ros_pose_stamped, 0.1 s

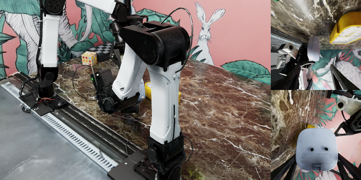R 187 -11 93, 94 23 -25, 17 33 93, 91. L 241 74 144, -33 -69 -65, 92 -39 -5, 70. Camera -406 -567 579, 62 59 -51, 69 -73 0
right_pose: {position: {x: 0.1865, y: -0.0111, z: 0.0926}, orientation: {x: 0.394, y: 0.686, z: 0.423, w: 0.442}}
right_gripper: {position: 0.0907}
left_pose: {position: {x: 0.2415, y: 0.0737, z: 0.1444}, orientation: {x: 0.753, y: 0.508, z: -0.361, w: 0.212}}
left_gripper: {position: 0.0703}

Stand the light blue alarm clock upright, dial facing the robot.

right_pose: {position: {x: 0.1862, y: -0.0110, z: 0.0918}, orientation: {x: 0.394, y: 0.688, z: 0.422, w: 0.441}}
right_gripper: {position: 0.0802}
left_pose: {position: {x: 0.2309, y: 0.0628, z: 0.1314}, orientation: {x: 0.750, y: 0.506, z: -0.362, w: 0.223}}
